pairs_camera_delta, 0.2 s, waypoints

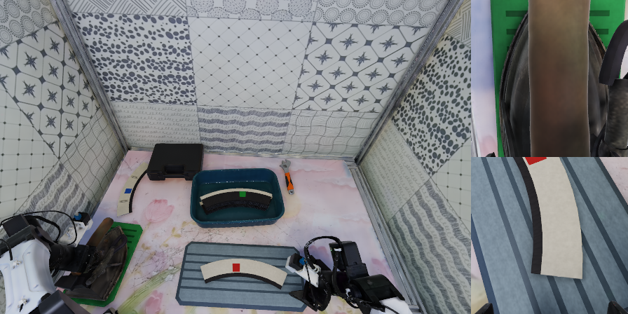R 184 370 682, -60 34 72, 41 -64 65, 78. L -450 296 675, -1 43 90, 99 11 -4, 69. Camera 820, 2 -69 -72

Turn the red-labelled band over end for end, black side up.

R: position x=-23 y=-2 z=+25 rotation rx=+0.5 ry=+1.1 rz=+0.9 grip=-1 | L: position x=+5 y=+16 z=-3 rotation rx=-4.7 ry=+0.8 rz=-1.5 grip=+5
